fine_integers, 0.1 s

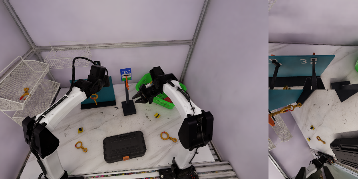R 338 -102 261, 11 76 -64, -42 -55 -72, 24. L 486 91 301, 86 1 -51, 3 -100 3, 5. Camera -126 -65 822, 69 -5 -72, -8 -100 -1
33824,-10239,26115,-21984,5468,1055,2353,48611,9107,30097,27167,591,15472,530

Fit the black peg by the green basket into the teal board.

33821,-10235,26123,-21973,5450,1035,2350,48634,9105,30068,27154,586,15456,0
